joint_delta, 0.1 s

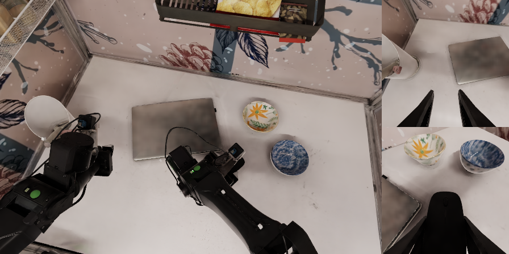R joints 50 127 93 -54 49 85, 371 -69 53, 56 -47 -68, -63 -78 2, 57. L joints -11 64 46 -30 -14 -13, 316 281 161, 67 12 -73, 15 -99 -3, 41. Camera 148 0 758, 42 9 -90, 21 -98 0

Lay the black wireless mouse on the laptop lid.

R502483495495499501487 L500500500500500500499
